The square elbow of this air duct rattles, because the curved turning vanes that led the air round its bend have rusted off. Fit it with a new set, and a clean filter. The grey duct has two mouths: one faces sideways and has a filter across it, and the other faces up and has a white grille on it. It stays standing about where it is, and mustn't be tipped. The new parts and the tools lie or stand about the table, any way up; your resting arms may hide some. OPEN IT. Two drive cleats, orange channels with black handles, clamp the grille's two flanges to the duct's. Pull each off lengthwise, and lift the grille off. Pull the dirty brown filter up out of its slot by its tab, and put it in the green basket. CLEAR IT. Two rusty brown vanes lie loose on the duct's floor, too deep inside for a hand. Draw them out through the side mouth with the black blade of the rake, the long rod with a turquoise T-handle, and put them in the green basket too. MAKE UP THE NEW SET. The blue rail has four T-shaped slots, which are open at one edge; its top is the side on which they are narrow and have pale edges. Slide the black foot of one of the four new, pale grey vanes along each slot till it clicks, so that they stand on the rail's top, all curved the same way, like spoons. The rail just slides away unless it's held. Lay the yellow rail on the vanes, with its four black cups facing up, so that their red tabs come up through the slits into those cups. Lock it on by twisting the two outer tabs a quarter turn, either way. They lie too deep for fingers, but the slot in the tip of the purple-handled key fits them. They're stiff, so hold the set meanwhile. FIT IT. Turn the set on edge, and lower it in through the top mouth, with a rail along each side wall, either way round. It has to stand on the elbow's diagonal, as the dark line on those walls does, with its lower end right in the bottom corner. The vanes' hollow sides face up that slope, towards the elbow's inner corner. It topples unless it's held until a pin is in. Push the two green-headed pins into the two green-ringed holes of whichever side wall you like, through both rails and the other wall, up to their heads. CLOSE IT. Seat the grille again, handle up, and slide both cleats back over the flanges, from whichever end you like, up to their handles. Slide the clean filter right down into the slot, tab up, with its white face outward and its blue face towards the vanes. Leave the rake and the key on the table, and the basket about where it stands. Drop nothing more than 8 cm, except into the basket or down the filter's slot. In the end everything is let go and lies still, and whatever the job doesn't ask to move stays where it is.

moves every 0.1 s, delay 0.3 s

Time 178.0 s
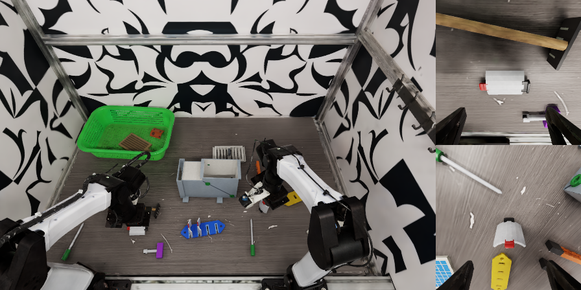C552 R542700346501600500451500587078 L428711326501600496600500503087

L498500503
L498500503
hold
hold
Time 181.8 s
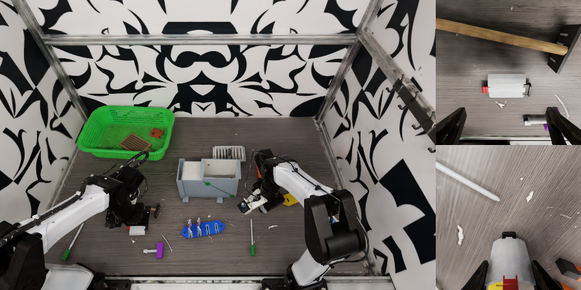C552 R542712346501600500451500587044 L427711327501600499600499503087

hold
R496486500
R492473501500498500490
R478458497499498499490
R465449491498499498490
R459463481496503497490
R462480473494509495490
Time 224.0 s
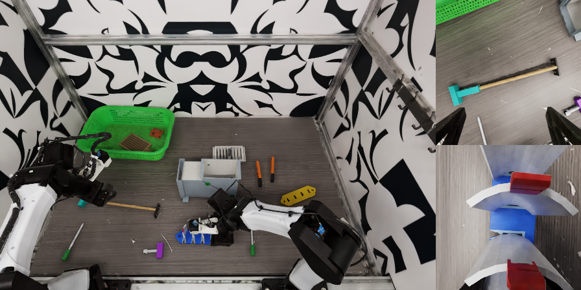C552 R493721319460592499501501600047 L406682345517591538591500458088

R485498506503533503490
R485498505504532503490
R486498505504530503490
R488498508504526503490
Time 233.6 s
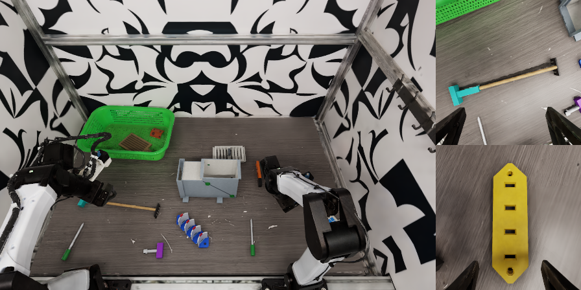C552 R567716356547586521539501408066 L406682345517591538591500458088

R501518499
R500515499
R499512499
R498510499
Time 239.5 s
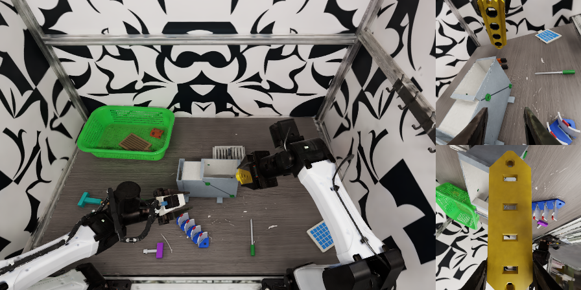C552 R514657343436575518520539410046 L481676331590527534522540411039

R470484470505484530490 L511490501508499496500
R473494475506485526490 L503487504507498496500
R477496481507487523490 L501490504505498497500
R481495487509489519490 L501492503504498497500
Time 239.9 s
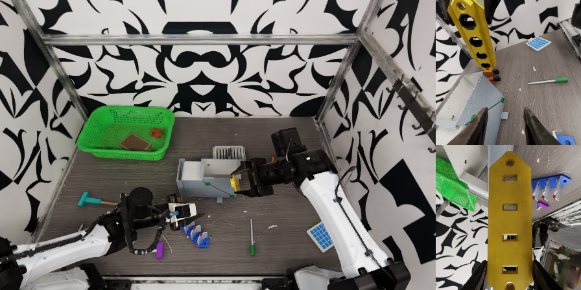C552 R509657337423563512519540411046 L488677329592524531518545412039

R485493490509490517490 L501493502504498498500
R487489492510491515490 L500494502503498498500
R489487493509492513490 L500497500
R490487493509493511490
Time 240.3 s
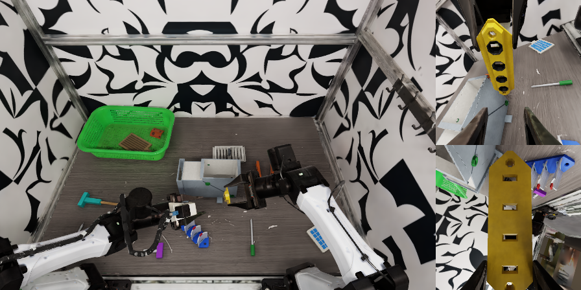C552 R504665331414551503520540411046 L488675330592520533520547414039

R491487493509494510490
R492489492508494509490 L499502499
R492489492507494508490 L499502499
R492489492507494508490 L499502498
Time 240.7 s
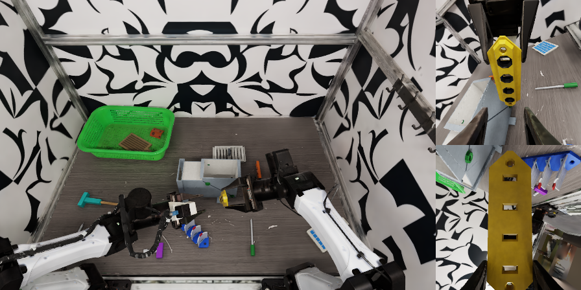C552 R503667331412547502520542411046 L489674330592519534522549415039

R493488493507494508490 L499502499
R494487493507495508490
R494484494507495508490
R494483494507495508490
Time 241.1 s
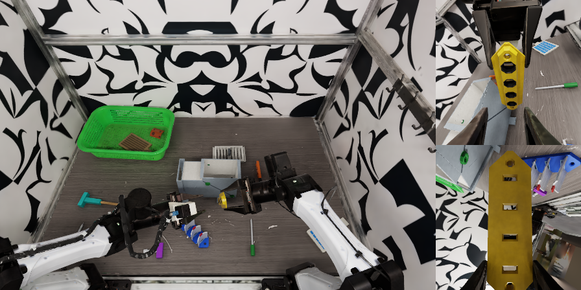C552 R502670330412547501521542412046 L488674330592519534521549415039

R494483493507495508490
R495483493507495508490
R496485494506496506490
R497489496504497504490
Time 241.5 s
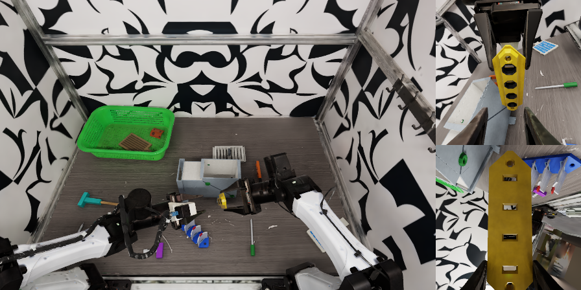C552 R502670330411546501521543412046 L488674330592519534521549415039

R498495498502498502490
R499498500
hold
hold
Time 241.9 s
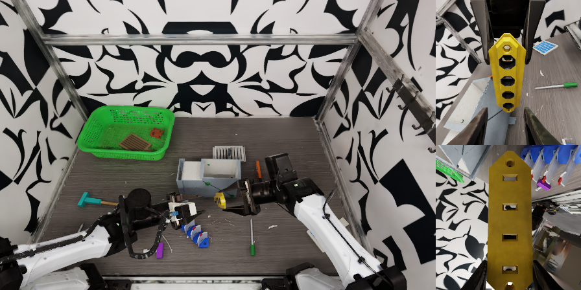C552 R501666329409541500521548415046 L488674330592519534522549415039

hold
L505502502499501500500
L510503504499502500500
L515504506
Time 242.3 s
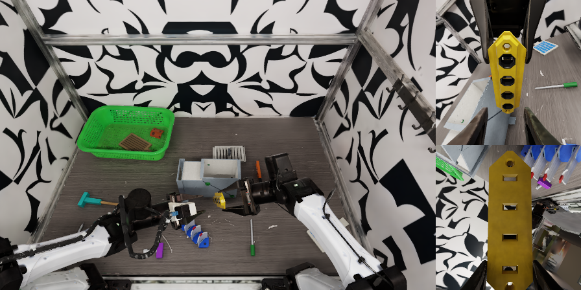C552 R501666329408540500522548415046 L488674330592519534522549415039

L519502507499503500500
L517493505500503498500
L517488506501502497500
L516488505502502497500
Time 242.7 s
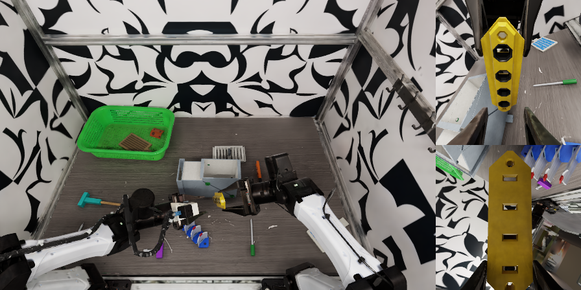C552 R501666329408540500522549415046 L490678331592522533520547414039

L517492505501502497500
L513492505
L512492505501501497500
L513490505501500497500
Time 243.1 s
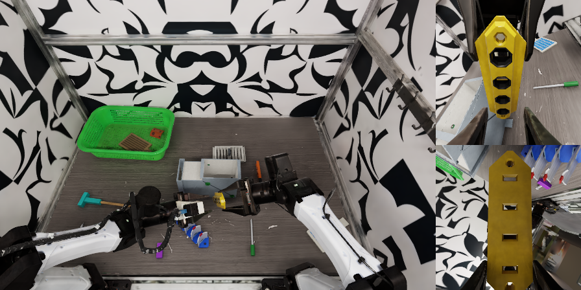C552 R501666329408540500522549415046 L494678332592523532518547414039

L515491505501500497500
L515492506
L511492506
L509491506
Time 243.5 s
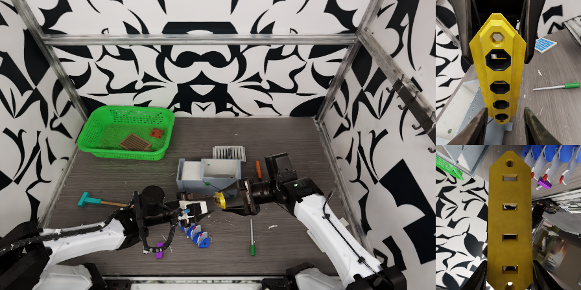C552 R501665329408540500522549416046 L496679332593522531517547414039

L507490505
L507490505
L507491505
L507491505
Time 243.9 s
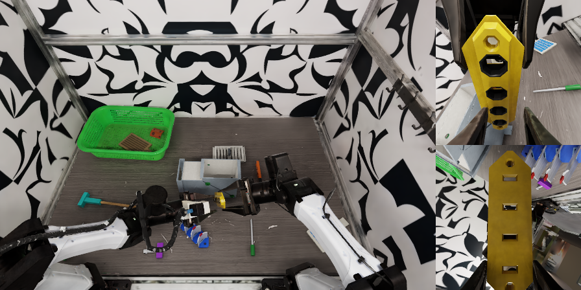C552 R501665329409540500522549415046 L497679332593522531517547414039

L505493504
L503497502
hold
hold
hold
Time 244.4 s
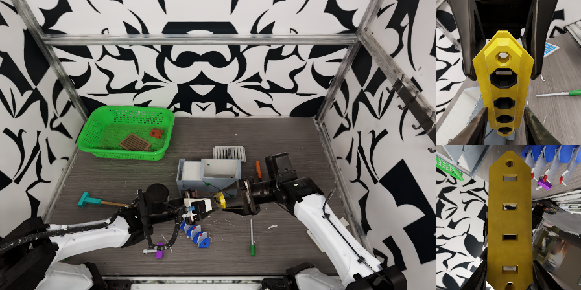C552 R501666329409541500522549415046 L498677334593520531519547414039

hold
hold
L500500500500500500462
L500500500500500500462
L500500500500501500477
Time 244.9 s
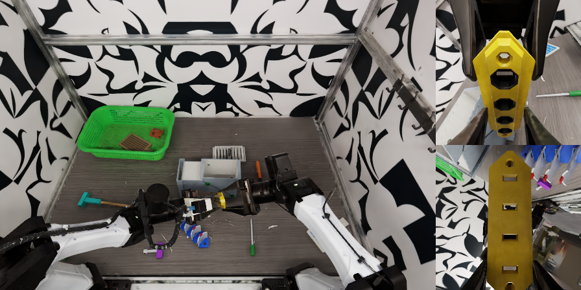C552 R501666329409541500522549415046 L499677334593520531519547414039

L500500499500501500477
L500500499500501500477
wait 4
R500499500500500500522
R500499500500500500522
R500499500500500501520
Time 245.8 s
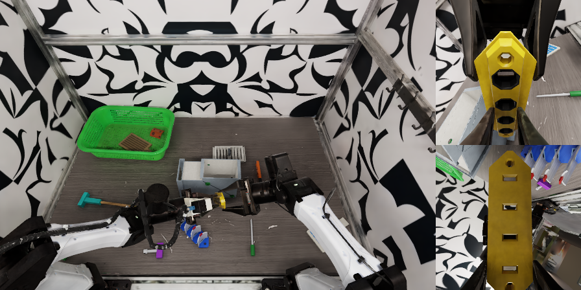C552 R501666329409541500522548415046 L499677334593520532519547414024

hold
hold
hold
hold
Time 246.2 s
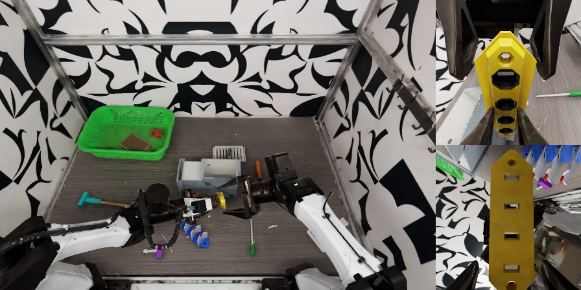C552 R501665329409541500522549416066 L499677334593520531519547414024

hold
R500501498
R500502498
R500502498
R500502498
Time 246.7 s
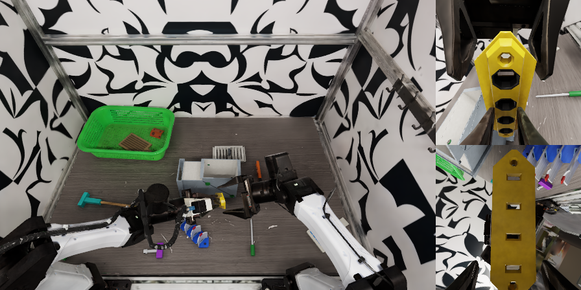C552 R501665329408540500522549416066 L499677334593520531519547414024

hold
hold
hold
hold
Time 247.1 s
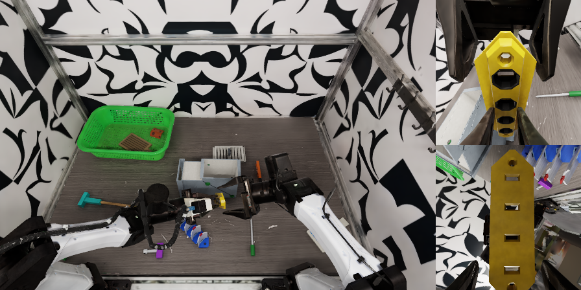C552 R501666329408540500521549415066 L499677334593520531519547414024

hold
R504498500
R508496501
R511495500
R512493500
R511491499
R511492499
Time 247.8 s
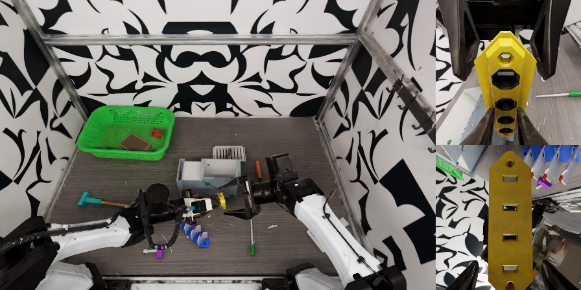C552 R503666329408540500521548415066 L499677334593520531519547414024

R511493498
R511494498
R510494498
R510494498
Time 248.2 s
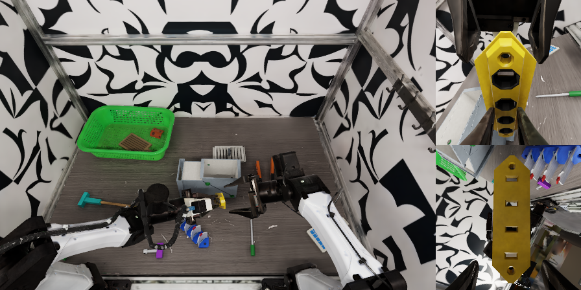C552 R506664329408540501520549415066 L499677334593520531519547414024

R510493497
R510492497500498499500
R507495496505495496500
R504499495510493493500
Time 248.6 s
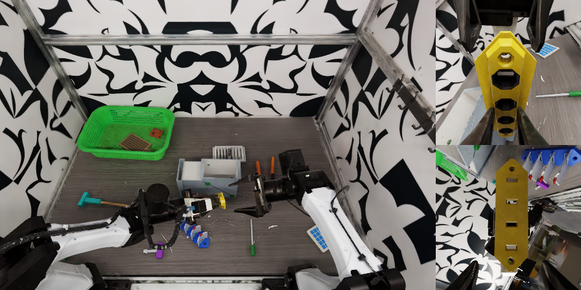C552 R510662329408540501520549415066 L499677334593520531519547414024

R503505496515491490500
R505511498518490487500
R507513499520489486500
R507513500521488485500
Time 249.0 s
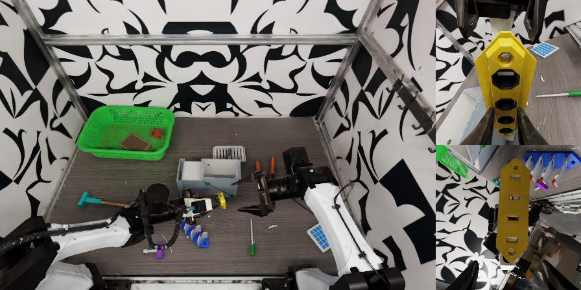C552 R511661329409542501524554420066 L499677334593520531519547414024

R508514500522487484500
R509514501522486484500
R510514501521485484500
R511514501521485484500
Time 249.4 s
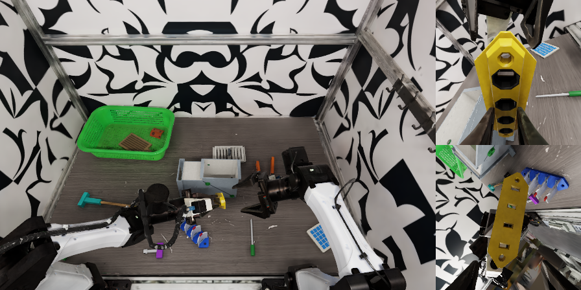C552 R513664329415552502539566436066 L499677334593520531519547414024

R511514501521484483500
R511513501521484483500
R512512501520483483500
R513511501520483483500
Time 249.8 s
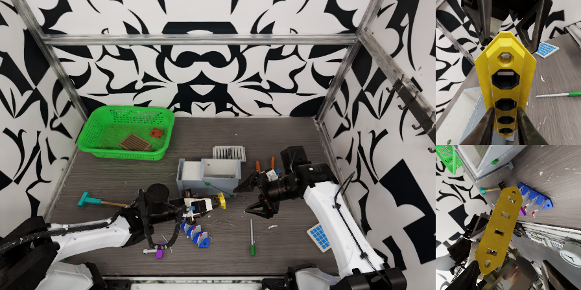C552 R515667329420560503552571453066 L499677334593520531519547414024

R514510502520482483500
R514509502519482483500
R514507502518482484500
R514507501517483484500
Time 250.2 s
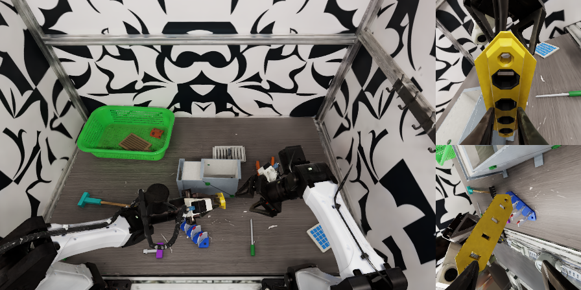C552 R518671329429571505568570479066 L499677334593520531519547414024

R512506501514485486500
R512505500513486486500
R512503501513486487500
R512502501512487488500
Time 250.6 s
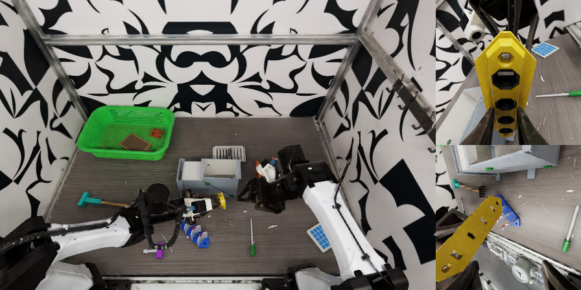C552 R520673330437577507577564498066 L499677334593520531519547414024

R509500500509490490500
R507498499506493493500
R505497499504495495500
R504496499502497496500
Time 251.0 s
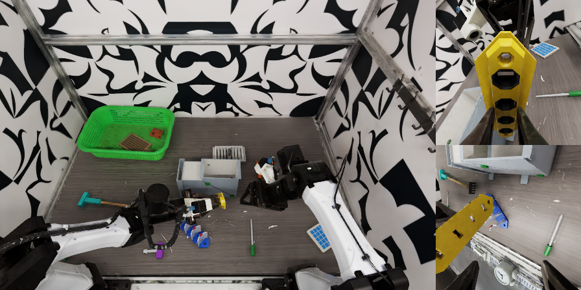C552 R523675330443582509582555514066 L499677334593520531519547414024

R503496499502498496500
R503496499501498496500
R502498498501498497500
R502500498
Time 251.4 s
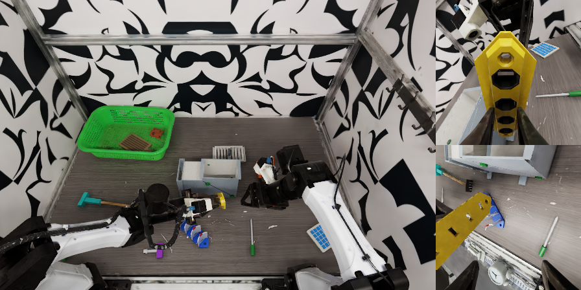C552 R524675330445583509583553518066 L499677334593520531519547414024

R501502498
hold
hold
hold
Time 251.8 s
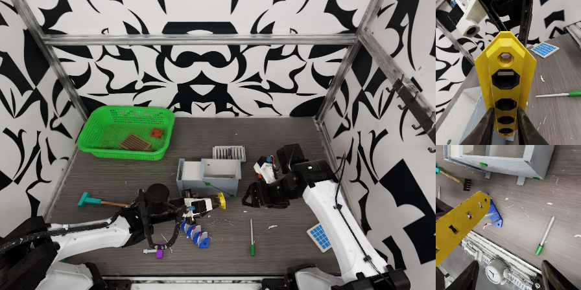C552 R524674330447584509584551520066 L499677334593520531519547414024

hold
R504501501504495496500
R508502502509490492500
R511503503512486489500
R513502504514484487500
R515501505515482486500 L501500505500499505490
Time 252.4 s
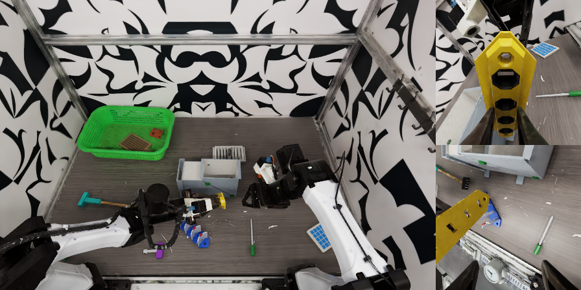C552 R525674330448585509584549522066 L499677334593520531519547414024

R515500505516481486500 L501501509500498509490
R516500505516481485500 L506505511500499516490
R516499505515481485500 L508513509500499521490
R516499506515481484500 L507523506499500526490
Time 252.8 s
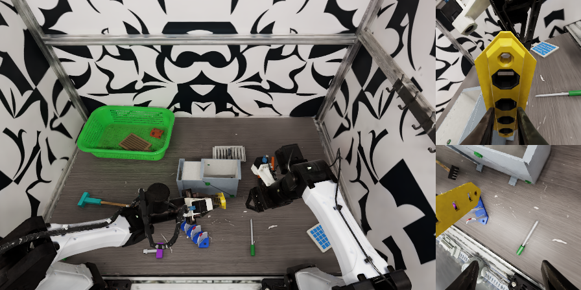C552 R529676331458590513584533543066 L500676334593522531517548414024

R516499507514482484500 L504535503498500530490
R514501506512484486500 L500542499497501532490
R512501506510487488500 L497542498498502533490
R508501505507491492500 L493540496498503533490
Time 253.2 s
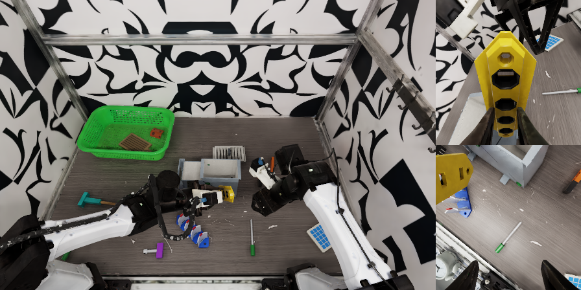C552 R532676332467593518578516560066 L503673338589533531510552415024

R504501505505495496500 L491537495498504532490
R502501504503498498500 L487536493498504532490
R501501504 L484536491498505532490
R500501503 L481535490497506532490
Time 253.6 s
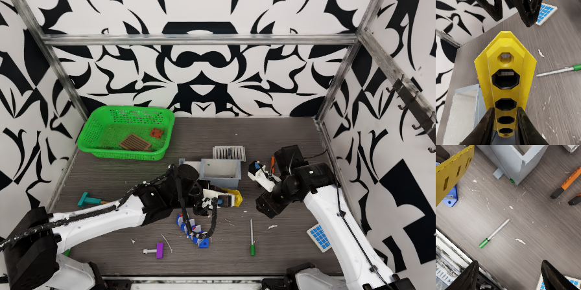C552 R535676332475594522571503570066 L505680339577556529494553415024

R500501503 L479533489497506532490
R500501502 L477530488497507532490
R500502501 L474529487497508531490
R500502500 L471528486497508532490
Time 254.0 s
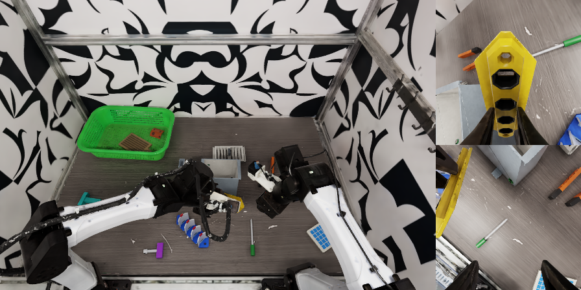C552 R536676333476594523570501571066 L504686338562574526476549416024

R500502499 L469527486496508532490
L468524486496509532490
L466522486495509532490
L463520486495509532490
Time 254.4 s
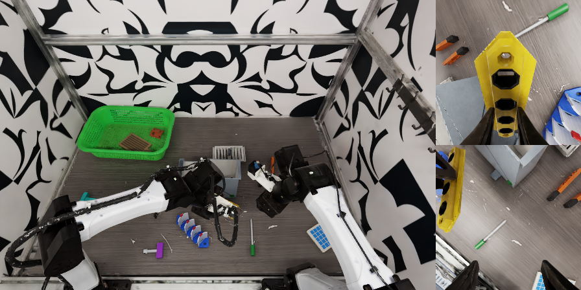C552 R536676333476594524570500571066 L500690336543588521459540418024

L461519486495509532490
L461518486495509531490
L462516488495508529490
L465514489495507525490
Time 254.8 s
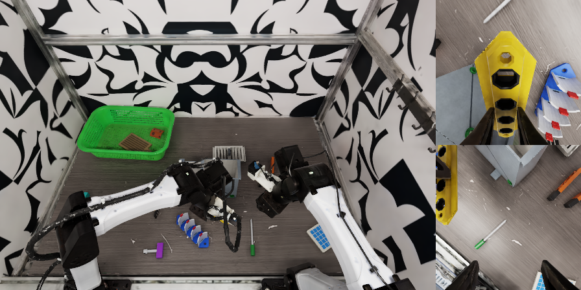C552 R536676333476594524570500571066 L494694334519597517443525422024

L471511491496505520490
L474510492496503516490
L477510494497502514490
L478511495497502513490
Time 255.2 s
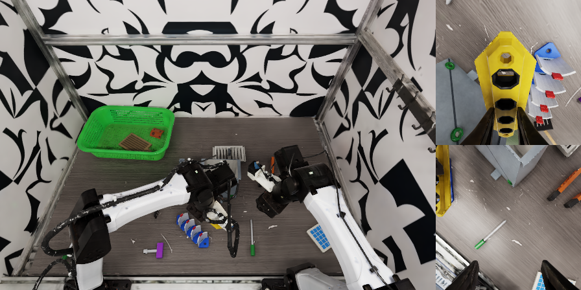C552 R536676333476594524570500571066 L489696333504599514435514425024

L478512496497501513490
L478512497497501513490
L480511496497501512490
L482510495497501511490
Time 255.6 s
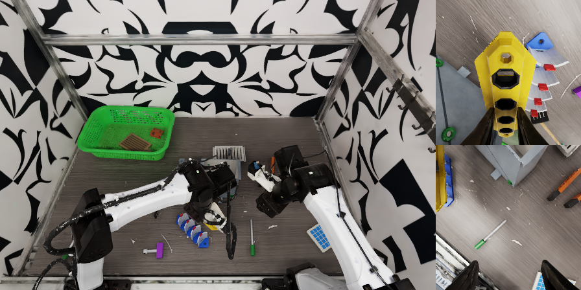C552 R536676333476594524570500571066 L486696332498599514433509427023

L484509494497500510490
L485508494497500509490
L485508494497500509490
L485508494497500508490
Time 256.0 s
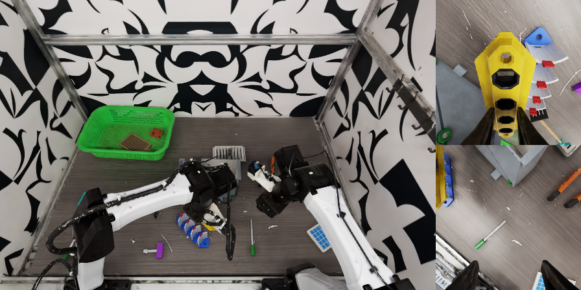C552 R536676333476594524570500571066 L485697333495599514432507427023

L487507495497500507490
L490505496497500505490
L493505496498500504490
L495503498
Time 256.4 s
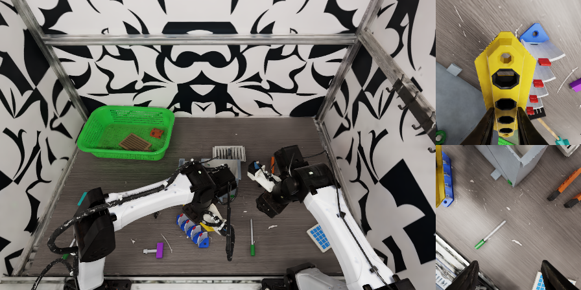C552 R536676333476594524570500571066 L483698332492599513432504427023

L497502499
L498502499
hold
hold
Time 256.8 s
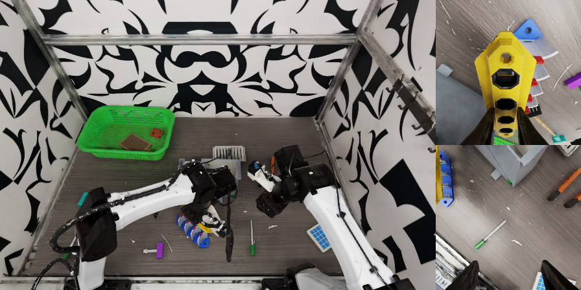C552 R536676333476594524570500571066 L481699331488599512431500427023

hold
hold
hold
hold
